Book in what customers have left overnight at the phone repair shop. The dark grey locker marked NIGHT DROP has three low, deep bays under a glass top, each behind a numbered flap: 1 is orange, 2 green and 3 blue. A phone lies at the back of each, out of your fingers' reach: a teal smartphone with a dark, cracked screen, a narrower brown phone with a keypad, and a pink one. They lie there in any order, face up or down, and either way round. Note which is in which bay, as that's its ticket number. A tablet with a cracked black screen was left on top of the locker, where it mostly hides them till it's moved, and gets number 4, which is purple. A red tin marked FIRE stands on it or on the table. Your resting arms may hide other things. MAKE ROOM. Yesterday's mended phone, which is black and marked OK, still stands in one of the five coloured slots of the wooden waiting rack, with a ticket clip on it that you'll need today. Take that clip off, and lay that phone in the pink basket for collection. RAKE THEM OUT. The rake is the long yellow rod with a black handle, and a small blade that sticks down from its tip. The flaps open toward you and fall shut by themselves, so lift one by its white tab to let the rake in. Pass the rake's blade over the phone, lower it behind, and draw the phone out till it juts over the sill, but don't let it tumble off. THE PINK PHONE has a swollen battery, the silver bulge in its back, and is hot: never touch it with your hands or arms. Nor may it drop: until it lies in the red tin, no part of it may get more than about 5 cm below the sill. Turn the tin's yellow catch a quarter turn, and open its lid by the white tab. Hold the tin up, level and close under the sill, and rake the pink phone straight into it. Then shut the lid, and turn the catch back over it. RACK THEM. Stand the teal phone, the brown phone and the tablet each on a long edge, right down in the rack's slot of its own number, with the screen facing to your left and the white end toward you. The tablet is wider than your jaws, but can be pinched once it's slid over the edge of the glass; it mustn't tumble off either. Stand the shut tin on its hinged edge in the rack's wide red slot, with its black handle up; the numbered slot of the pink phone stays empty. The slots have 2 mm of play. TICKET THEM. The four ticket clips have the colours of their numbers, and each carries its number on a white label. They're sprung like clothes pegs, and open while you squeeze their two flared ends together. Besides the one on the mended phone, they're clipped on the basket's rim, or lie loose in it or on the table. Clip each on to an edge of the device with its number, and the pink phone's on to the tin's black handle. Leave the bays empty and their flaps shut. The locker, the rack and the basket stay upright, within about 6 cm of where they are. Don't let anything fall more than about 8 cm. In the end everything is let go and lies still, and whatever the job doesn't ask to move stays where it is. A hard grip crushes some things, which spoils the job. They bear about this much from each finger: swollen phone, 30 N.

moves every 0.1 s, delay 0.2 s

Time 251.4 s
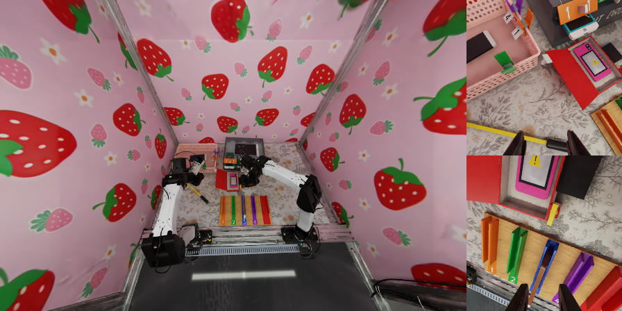C551 R522690347469595497589530535031 L454673355531578555587500451040

R485481529535466520500
R483483528538466520500
R482484529540468519500
R481484530542469518500
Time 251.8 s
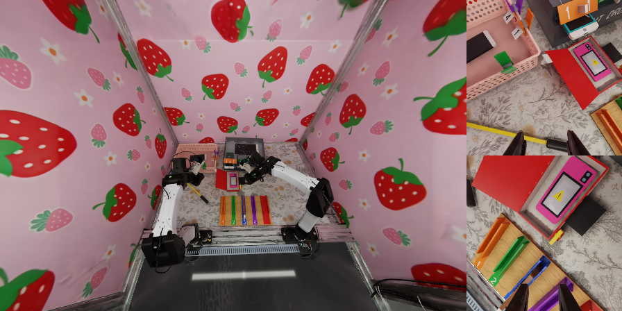C551 R523688353452588508567530568031 L454673355531578555587500451040

R480482531545470517500
R480480531547471516500
R480478531549473515500
R480475531550474514500
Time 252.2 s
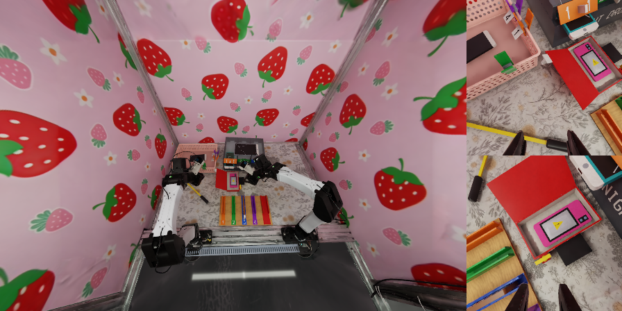C551 R522690358438576521542510590031 L454673355531578555587500451040

R481473531552476512500
R482471530553477511500
R483471529554479510500
R484471528554480509500
